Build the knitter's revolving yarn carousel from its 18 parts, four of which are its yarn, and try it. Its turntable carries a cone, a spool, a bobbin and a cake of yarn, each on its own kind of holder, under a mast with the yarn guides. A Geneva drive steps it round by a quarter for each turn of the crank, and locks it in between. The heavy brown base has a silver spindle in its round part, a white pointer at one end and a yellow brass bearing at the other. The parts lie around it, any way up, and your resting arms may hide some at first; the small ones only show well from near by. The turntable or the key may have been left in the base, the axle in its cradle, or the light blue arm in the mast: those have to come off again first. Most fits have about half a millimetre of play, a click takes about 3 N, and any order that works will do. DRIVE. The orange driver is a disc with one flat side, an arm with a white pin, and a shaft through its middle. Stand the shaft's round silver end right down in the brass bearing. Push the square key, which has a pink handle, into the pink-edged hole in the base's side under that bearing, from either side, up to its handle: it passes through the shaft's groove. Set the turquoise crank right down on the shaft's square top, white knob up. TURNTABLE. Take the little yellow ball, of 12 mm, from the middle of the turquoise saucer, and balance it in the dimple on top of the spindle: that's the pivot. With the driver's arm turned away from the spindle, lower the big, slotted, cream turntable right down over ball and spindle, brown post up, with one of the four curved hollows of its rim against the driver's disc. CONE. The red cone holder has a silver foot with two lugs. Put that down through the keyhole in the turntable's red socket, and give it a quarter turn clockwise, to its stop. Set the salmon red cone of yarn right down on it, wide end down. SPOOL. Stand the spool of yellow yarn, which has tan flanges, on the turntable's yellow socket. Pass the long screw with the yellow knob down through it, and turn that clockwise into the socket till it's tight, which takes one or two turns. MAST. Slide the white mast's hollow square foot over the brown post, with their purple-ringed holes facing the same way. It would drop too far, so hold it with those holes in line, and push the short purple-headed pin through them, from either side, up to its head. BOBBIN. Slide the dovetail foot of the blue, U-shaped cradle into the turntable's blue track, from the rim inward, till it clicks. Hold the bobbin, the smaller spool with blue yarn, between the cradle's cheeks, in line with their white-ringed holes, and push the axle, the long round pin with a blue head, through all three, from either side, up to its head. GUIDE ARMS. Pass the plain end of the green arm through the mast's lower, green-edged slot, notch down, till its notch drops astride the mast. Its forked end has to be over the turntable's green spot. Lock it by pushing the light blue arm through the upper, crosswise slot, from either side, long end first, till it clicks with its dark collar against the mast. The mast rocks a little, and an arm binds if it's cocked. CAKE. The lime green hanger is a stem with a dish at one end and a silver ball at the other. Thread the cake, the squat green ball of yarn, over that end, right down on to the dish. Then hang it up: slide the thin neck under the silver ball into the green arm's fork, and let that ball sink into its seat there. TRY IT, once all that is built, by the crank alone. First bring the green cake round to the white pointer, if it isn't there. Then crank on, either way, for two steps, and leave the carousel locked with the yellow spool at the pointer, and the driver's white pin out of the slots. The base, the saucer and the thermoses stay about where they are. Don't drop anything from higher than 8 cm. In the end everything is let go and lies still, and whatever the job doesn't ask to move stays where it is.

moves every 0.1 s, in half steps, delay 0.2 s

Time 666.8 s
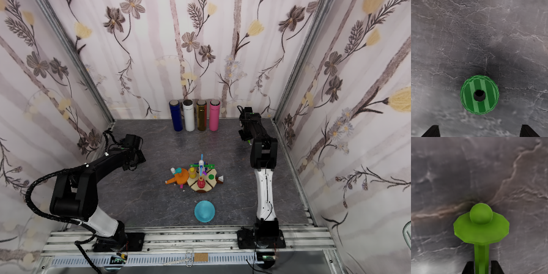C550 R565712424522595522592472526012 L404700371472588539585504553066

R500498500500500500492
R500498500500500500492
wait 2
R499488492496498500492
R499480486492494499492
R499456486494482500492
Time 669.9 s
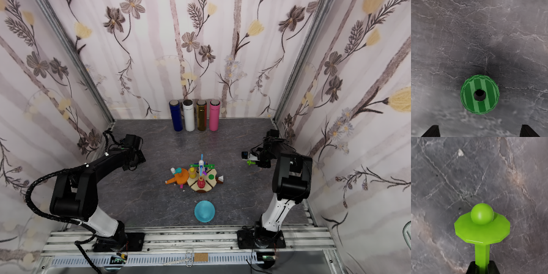C550 R568707374487596524506477597009 L404700371472588538585504553066

R489494483508492503492
R490494481508494503492
R490496479506494502492
R492492481506494502492
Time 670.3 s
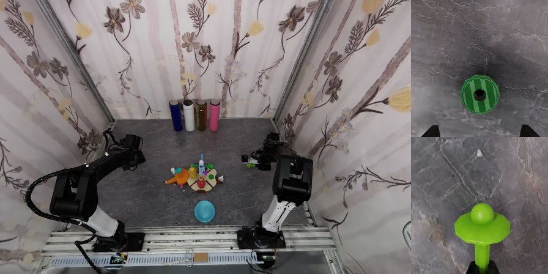C550 R567708372486596524502476597009 L404700371472588538585504553066

R493490487506496502492
R493486491506496502492
R493486491506498502492
R491486489
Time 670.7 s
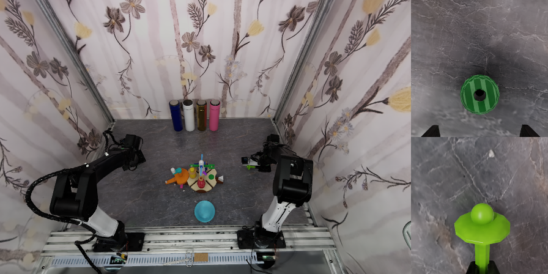C550 R567709371486596524500475597009 L404700371472588538585504553066

R491486489
R493488491
R496494496
R498500496
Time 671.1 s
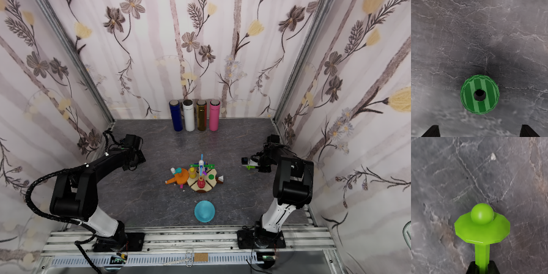C550 R567708370485595526500474596009 L404700371472588538585504553066

R498502496
R500502498
hold
hold
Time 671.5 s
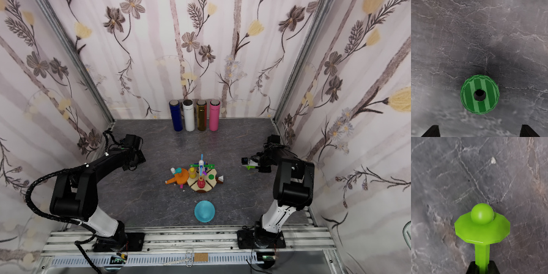C550 R566708369484595527500473596009 L404700371472588538585504553066

R500508500
R500516500
R500518500
R502522502
R502522504
R502526504
R500528502
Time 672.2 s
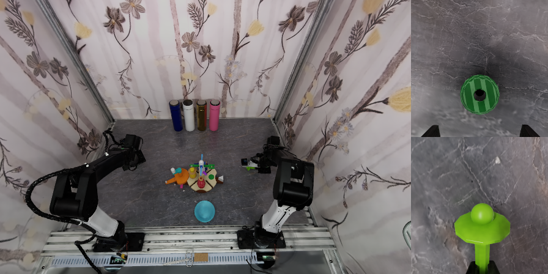C550 R566709369485595528500472596009 L404700371472588538585504553066

R500528500
R500524498
R500520498
R500518498
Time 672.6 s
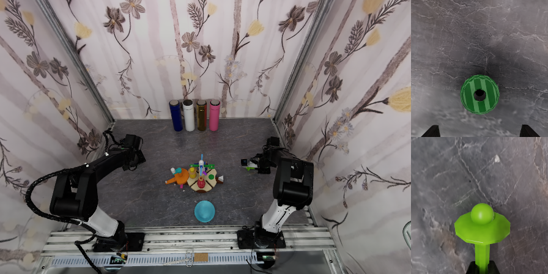C550 R566711370485595529500471596009 L404700371472588538585504553066

R500518498
R498518496
R498516496
R500508498
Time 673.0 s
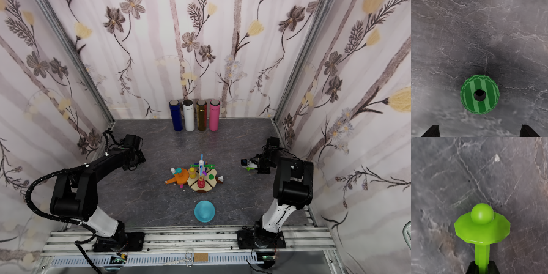C550 R566711370485595528500471596009 L404700371472588538585504553066

R500504500
R500504500
R500504500 L493516509502500502500
R500504500 L489530517504500504500
R500504500 L486540523
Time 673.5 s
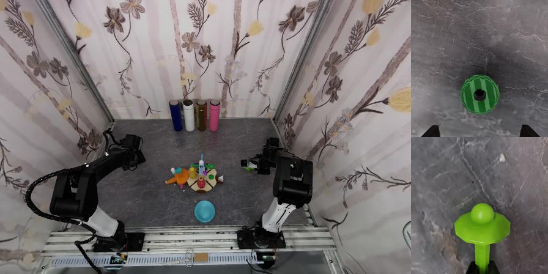C550 R566712370485595527500472596009 L404700371472588539585504553066

R500504500 L484538523
L482528523
L484520523506500504500
L484520519
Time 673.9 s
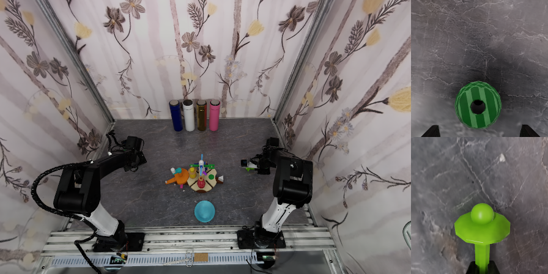C550 R566712370485595527500472596009 L403705373472588539585504553066

R500504500 L487522515
R500504500 L485522513
L485522513
L485522511
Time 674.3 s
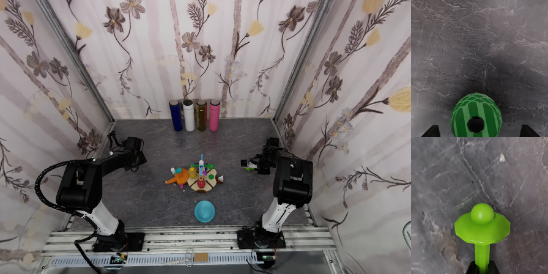C550 R566712370485595527500472596009 L402708375471587541585503553066

L487518509
R500504500 L492512505
R500504500 L492508503
L492508501
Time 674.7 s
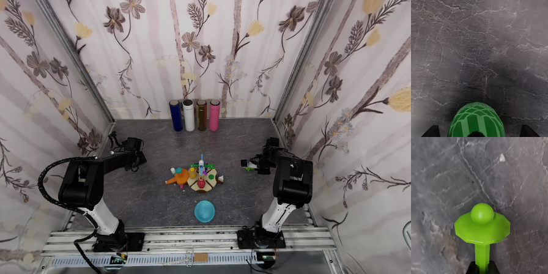C550 R566712370485595527500472596009 L401710376471586541585503553066

L492508501
L492508501
L494508500
L496504500
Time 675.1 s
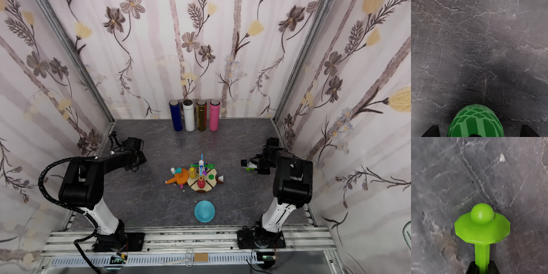C550 R566712370484595527500472596009 L401710377471586542585503553066

R500504500
R500504500
hold
R500504500498500500515 L498500500500500500460
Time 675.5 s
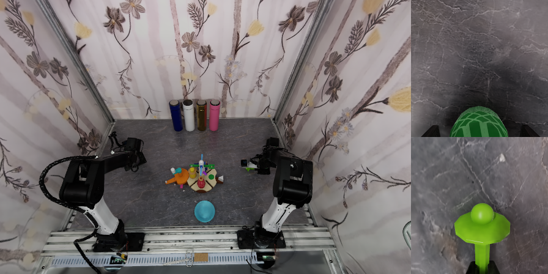C550 R566712370484595527500472596009 L400711377470586541585504553066

R500504500498500500515 L500500500500500500460
R500504500500500500512 L500500500500500500460
R500492502 L502500500500500498460
R500492504 L502500500500500498460
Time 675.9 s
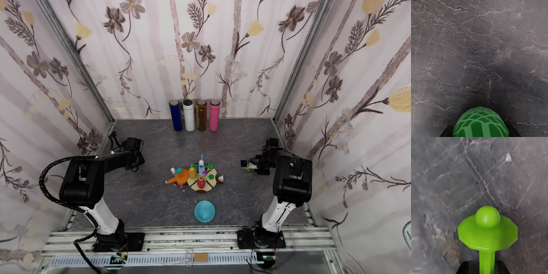C550 R566714369484595526500474597023 L400711377470586541585505553042

R500492502 L502500500500500498460
R503480488496502498500
R504470474490502497500
R501442464481506490500 L500490494498498500490
R501416462474510480500 L501482486496496502490
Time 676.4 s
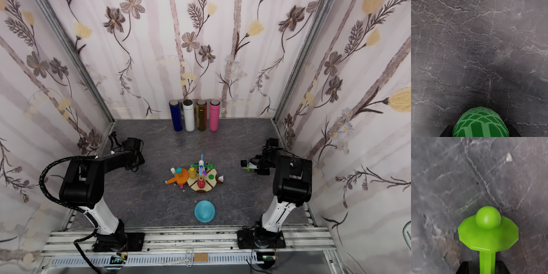C550 R566714369484595525500475597023 L400711377470586541585505553042

R490398477473512468500 L514444481501492506490
R477396486471510457500 L524408474509488511490
R471418488474508456500 L536386473521486512490
R475442484477508458500 L544378480533486513490
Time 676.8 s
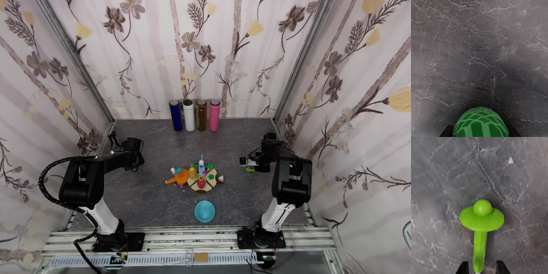C550 R564705368492599515500485599023 L400710375468587539584507554042

R483464483479510460500 L542388477537484511490
R498478482484510471500 L522426478525484508490
R495478490491506469500 L521440468526484506490
R488478497495504467500 L522442458528486506490
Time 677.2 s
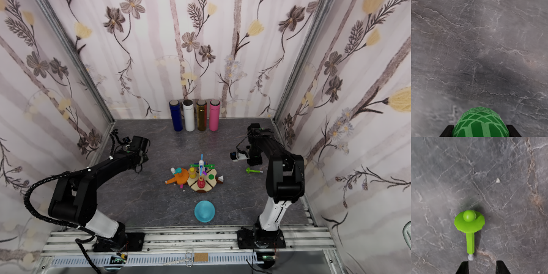C550 R557697369509599506498494600023 L410695372464579550583502556042

R480480504497500464500 L532430449534486507490
R484482503498500472500 L525436464528490504490
R494492500501502470500 L519432465532488501490
R500502500501502468500 L514438455534488499490
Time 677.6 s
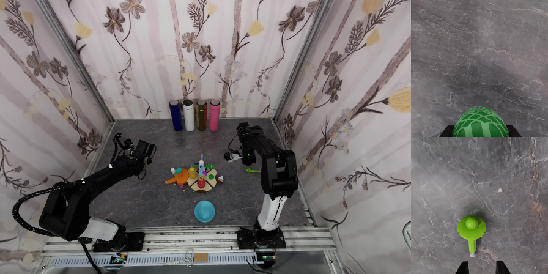C550 R551697370521598503496498600023 L416688367461571558582497558042

R498508504501500468500 L520436448534490499490
R496502504502498476500 L529426444541492495490
R502490504503500484500 L523422446545490492490
R509478507507500491500 L510440453537490493490
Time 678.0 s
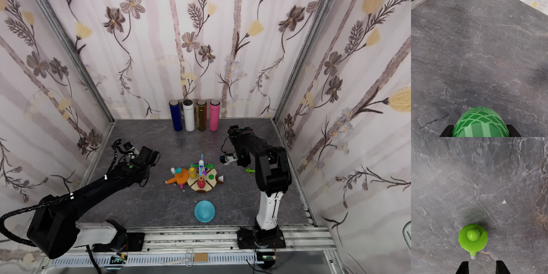C550 R549701369532595501495501600023 L421681361461563568581487558042

R509478507507500493500 L510438457541490487490
R510478505505500492500 L513436459544490484490
R508478505504500494500 L519430459548492478490
R508480505504500494500 L525422464552492472490
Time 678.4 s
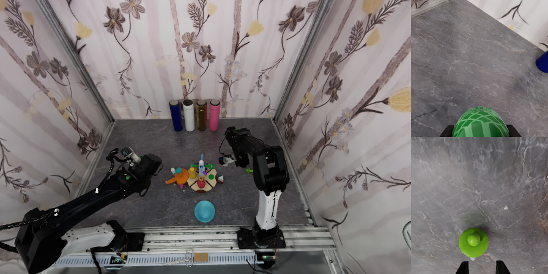C550 R548702369535594501494501600023 L427673354464551578580473554042

R506484500 L521420470553490468490
R504488498 L521424470551490466490
R502490498 L517428467547492464490
R500490498 L513430465545492462490
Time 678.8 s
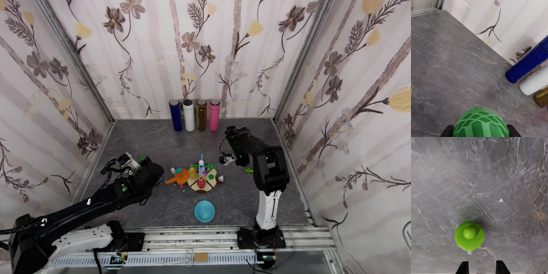C550 R549701370537593502494500600023 L433664349471537588575452545042

R498492500 L509434465542494459490
R498492500 L507442466537494461490
L502454472529494468490
L500460476524494472490
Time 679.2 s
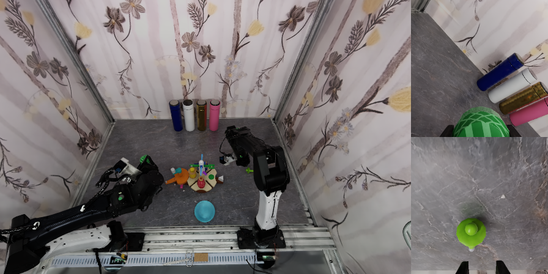C550 R550700370538593502494500600023 L438656345477523594566432533042

L498466480520496474490
L498468480518496473490
L498470482516496475490
L497476484514498479490
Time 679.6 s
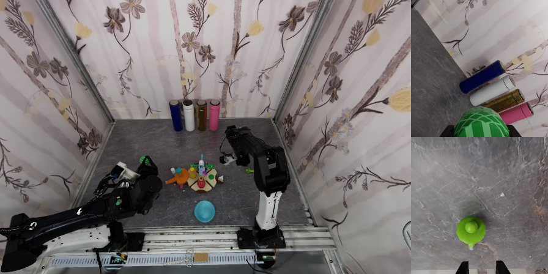C550 R550699370538593503494499600023 L440651342479516596556422526042

L499480494514498481490
L500484502513498483490
L501488506511498485490
L502486504509500489490
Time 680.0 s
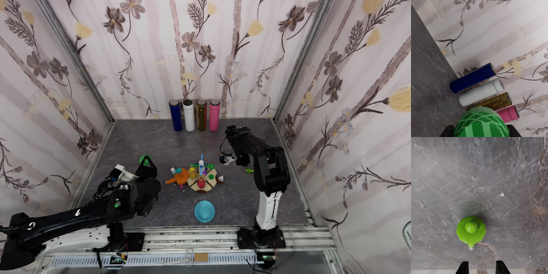C550 R550699370538593503494499600023 L441649340480513597549416521042

L498484502507498493490
L498490500
L498492500
L496496500
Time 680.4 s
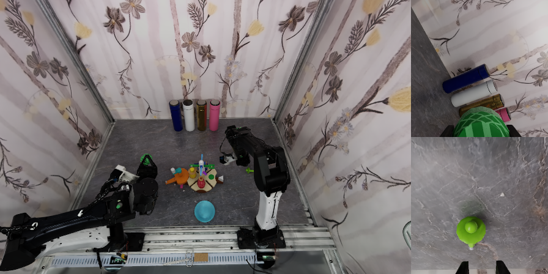C550 R550699370538593503494499600023 L441648341480510598545412518042

L496496498
L494498498
L496498498
L496498498
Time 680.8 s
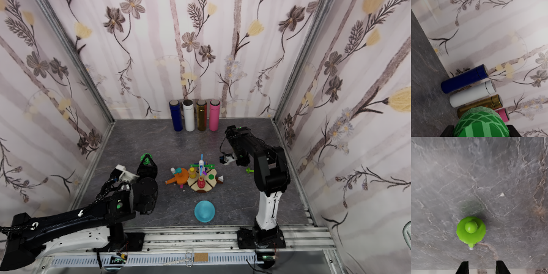C550 R550699370538593503494499600023 L441647341480510598544412518042

hold
hold
hold
hold
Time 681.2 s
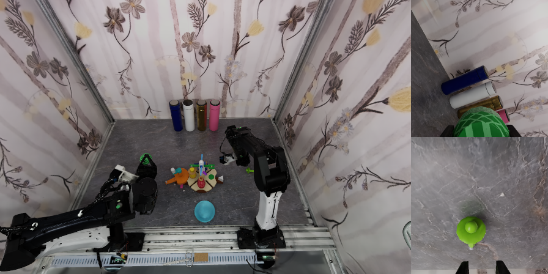C550 R549699370538593503494499600023 L441647341479509597544412518042

hold
R502506496500504502535
R505510492500506502535
R507512489500508502520
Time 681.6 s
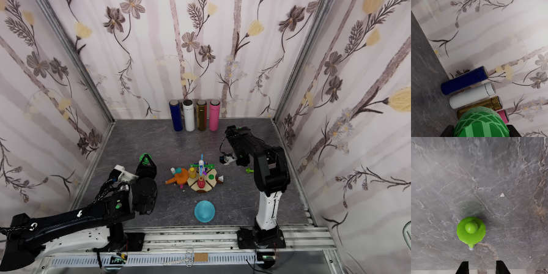C550 R549699370537593503495499600030 L441647341479509597544412518042

R509516485498510500500
R510518481496510500500
R509514483498508500500
R509512487498506500500
